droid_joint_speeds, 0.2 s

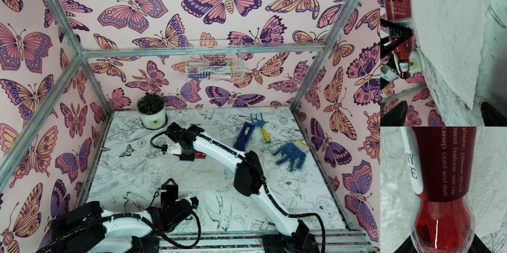R joints 51 146 141 -71 14 -38, 382 86 77, 33 3 -94, 94 -7 33, 49. L joints -66 70 13 4 -55 47, 212 162 59, 89 2 -46, -46 7 -88, 91. Camera -121 65 889, 64 0 -77, -2 -100 -2

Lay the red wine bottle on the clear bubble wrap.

[0.00, -0.03, -0.04, 0.10, -0.02, -0.01, 0.57, 0.00, -0.02, -0.01, -0.01, 0.00, -0.01, 0.00]
